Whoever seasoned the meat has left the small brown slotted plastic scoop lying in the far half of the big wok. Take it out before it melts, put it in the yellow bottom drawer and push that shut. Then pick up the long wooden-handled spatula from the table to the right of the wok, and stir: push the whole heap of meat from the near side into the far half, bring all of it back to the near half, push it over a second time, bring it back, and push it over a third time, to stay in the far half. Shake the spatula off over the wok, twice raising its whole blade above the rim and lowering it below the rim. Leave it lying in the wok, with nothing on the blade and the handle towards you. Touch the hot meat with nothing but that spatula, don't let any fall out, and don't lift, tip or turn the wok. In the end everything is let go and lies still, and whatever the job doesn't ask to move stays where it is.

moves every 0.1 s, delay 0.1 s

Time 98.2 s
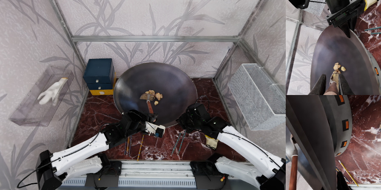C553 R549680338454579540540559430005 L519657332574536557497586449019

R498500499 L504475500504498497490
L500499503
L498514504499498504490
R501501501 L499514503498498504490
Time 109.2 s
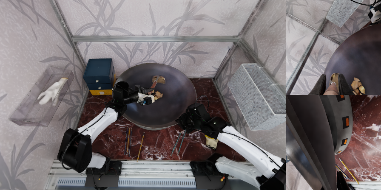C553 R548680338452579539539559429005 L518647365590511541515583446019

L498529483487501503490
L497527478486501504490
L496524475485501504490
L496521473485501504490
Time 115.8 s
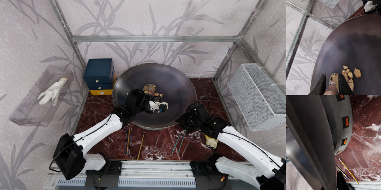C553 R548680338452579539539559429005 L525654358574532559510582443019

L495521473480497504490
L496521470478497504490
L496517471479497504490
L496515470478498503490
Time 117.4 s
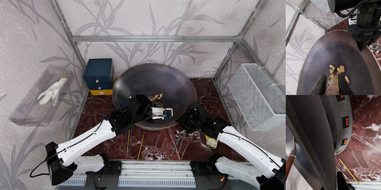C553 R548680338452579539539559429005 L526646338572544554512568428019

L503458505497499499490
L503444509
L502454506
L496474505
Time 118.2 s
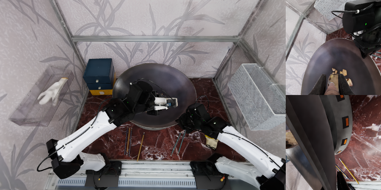C553 R548680338452579539539559429005 L528630338574545550512564424019

L496497506501497500490
L497496505502497500490
L498495504
L499495502
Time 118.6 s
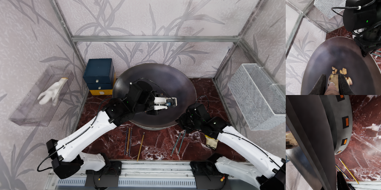C553 R548680338452579539539559429005 L527631339572546552513564425019

L500495501
L501495500
L501496499
L501497499
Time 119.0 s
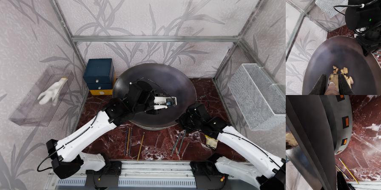C553 R548680338452579539539559429005 L527630339572546553514565425019

L502498499
L501498499
L501498499
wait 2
L501491504504503495490
L501482507509506490490
L502475509513509485490
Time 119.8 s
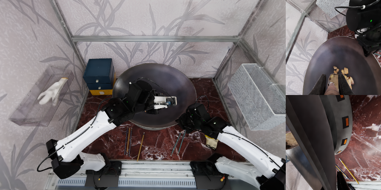C553 R548680338452579539539559429005 L527629340572544553515566426019

L501473509516511483490
L495483512518512482490
L490492516521512480490
L488507516519510483490
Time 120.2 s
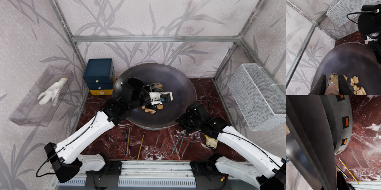C553 R548680338452579539539559429005 L525626348581524554522572434019

L491514513517508486490
L494514509515508488490
L497513506512507491490
L499514506508505495490
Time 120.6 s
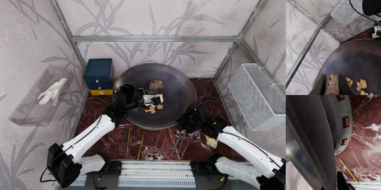C553 R548680338452579539539559429005 L522637355583514553527574439019

L502519506504503498490
L502529507501502501490
L502529507
L502525507502502500490
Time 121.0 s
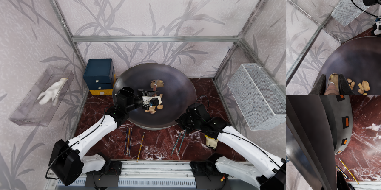C553 R548680338452579539539559429005 L522642358584513553527575440019

L502522503501502499490
L502520500500502499490
L501519491496503501490
L500519484492504502490
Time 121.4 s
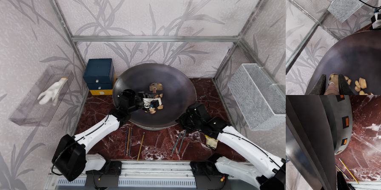C553 R548680338452579539539559429005 L523649359583515553526574438019

L500520478490504502490
L499523473487504502490
L499527468484505503490
L499530466481505504490
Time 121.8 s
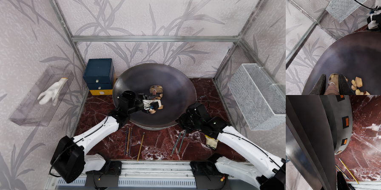C553 R548680338452579539539559429005 L523650356584517552525572436019

L497528468481504505490
L497526468480504505490
L496525469480504505490
L496524471480504505490
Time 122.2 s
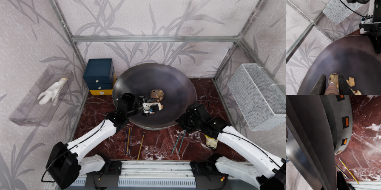C553 R548680338452579539539559429005 L523649350585519549524569432019

L496521471480504505490
L497518470479504505490
L498515469479504505490
L498514468479504504490
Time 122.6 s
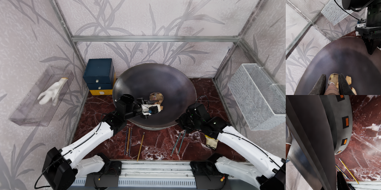C553 R548680338452579539539559429005 L521648345585522548523566429019

L498513467481504503490
L497512465481505503490
L498511466482505502490
L500511469482506502490
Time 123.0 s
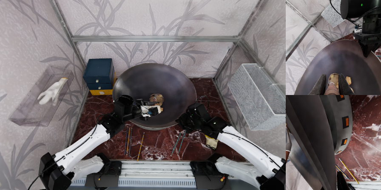C553 R548680338452579539539559429005 L521643340585522548524565428019

L500512477484505503490
L500511485485504503490
L499502491487503502490
L497493496490502502490
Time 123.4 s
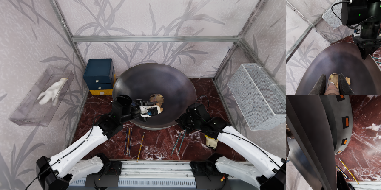C553 R548680338452579539539559429005 L520639338585522547524564427019

L495476501491502502490
L494462504492503502490
L495467488498501502490
L497480468503500502490
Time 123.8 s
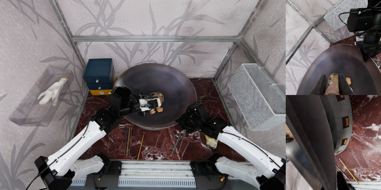C553 R548680338452579539539559429005 L519628339585524547525561425019

L498502465502501503490
L498511464502500505490
L498516472503497505490
L498521477503494506490
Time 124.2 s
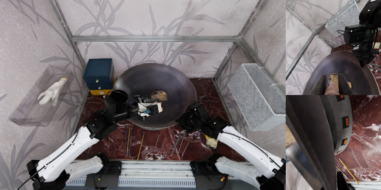C553 R548680338452579539539559429005 L519621327586520547524566428019

L498519484502496505490
L497516489502495504490
L496514492503495504490
L497515491503495504490
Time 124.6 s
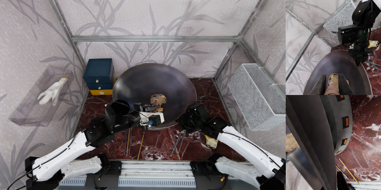C553 R548680338452579539539559429005 L520624321584521550524568431019

L498513489503498503490
L498513492502498503490
L498512494502497503490
L499512493502498503490
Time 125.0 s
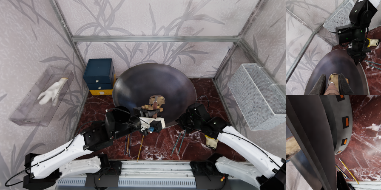C553 R548680338452579539539559429005 L520624318584520551524570432019

L499512492502498503490
L498512494502498503490
L498511497502498503490
L498511500501499503490
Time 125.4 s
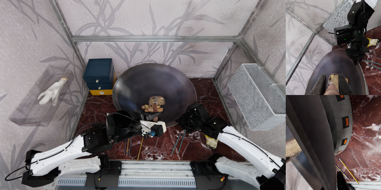C553 R548680338452579539539559429005 L520625315583520552524571434019

L498511501
L499511500
L499511499
L500510499
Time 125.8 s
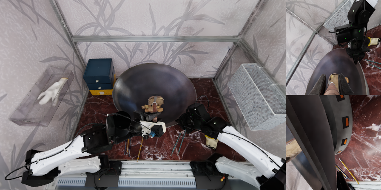C553 R548680338452579539539559429005 L520626315583521552524572434019

L499506500
L500502500
hold
hold
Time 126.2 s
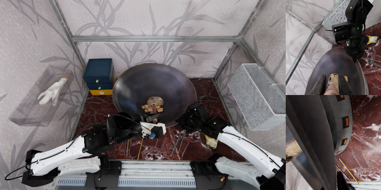C553 R548680338452579539539559429005 L520627315582522552522572434019

L502498498497500504490
L505495496495501509490
L507492495492501514490
L507489494491501515490
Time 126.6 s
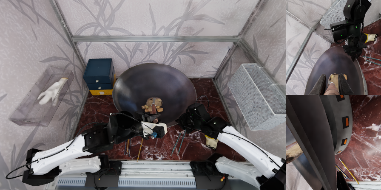C553 R548680338452579539539559429005 L521627315582527551518572433019

L504491494490500515490
L501496493489499516490
L499503495491498513490
L496509497493498509490
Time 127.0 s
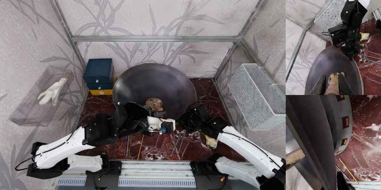C553 R548680338452579539539559429005 L524620312579540547508568428019

L494512499495497507490
L495509500496497505490
L497504501497498503490
L498501501498498501490
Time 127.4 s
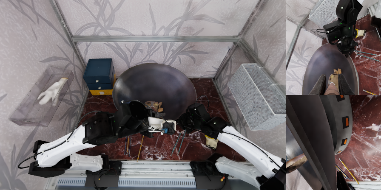C553 R548680338452579539539559429005 L522623312576546546505567426019

hold
hold
hold
hold
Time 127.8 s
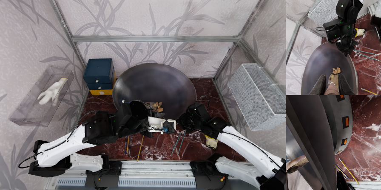C553 R548680338452579539539559429005 L522623312575547546506566425019

hold
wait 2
L502507498502501501490
L504514497503502502490
L503520492502502502490
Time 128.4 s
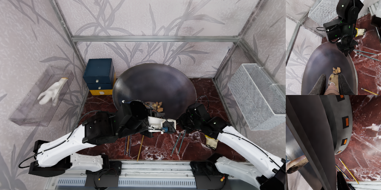C553 R548680338452579539539559429005 L522624312575547546505566425019

L501522488
L497520486501500499490
L495517486501497497490
L496515490501497498490
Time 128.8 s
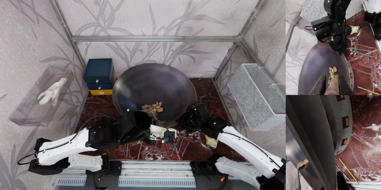C553 R548680338452579539539559429005 L522632306575550544500566425019

L498514493501497499490
L499517500502498500490
L499521502503499500490
L498525506504501499490
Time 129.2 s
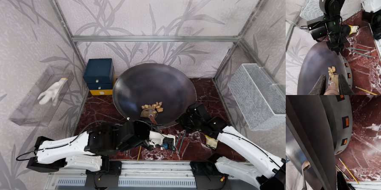C553 R548680338452579539539559429005 L522635304575548546501568427019

L498527508505502499490
L498532511506503498490
L498535515507503498490
L498535517508504498490
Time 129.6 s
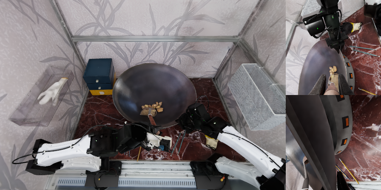C553 R548680338452579539539559429005 L520644308575543549503573432019

L498534517508504499490
L499533518509504499490
L499533519510504500490
L499532520510504501490
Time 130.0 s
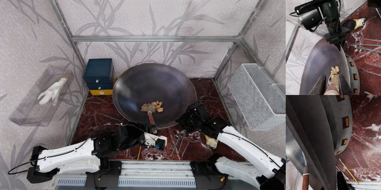C553 R548680338452579539539559429005 L519653314577537551504578437019

L499530519510504501490
L499529522511504502490
L499527523511504502490
L499524524510504503490
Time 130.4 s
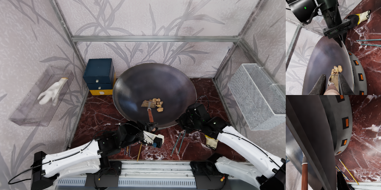C553 R549680338453579539539559430005 L519659320579533552504582443019

R499498499 L499523525509504504490
R499498498 L498520531508502507490
R498498498 L497515534508501508490
R498498498 L495513533506499508490
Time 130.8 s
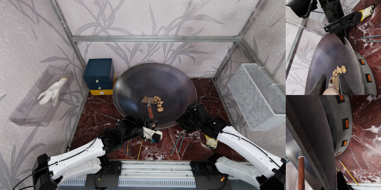C553 R549680338453579540540559430005 L519662327580531551502585447019

R499498499 L493510531504498508490
R499498499 L493504525503497506490
R498498498 L494501522503496506490
R498498498 L497490513503496503490
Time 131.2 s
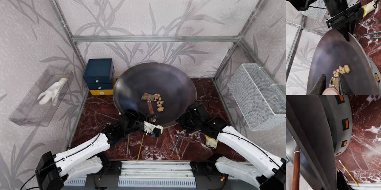C553 R549680338454579540540559430005 L520661333580532550499585447019

R498498498 L499479510503496499490
R498498498 L500465504504496497490
R499498498 L502451498504496495490
L501456499505497495490
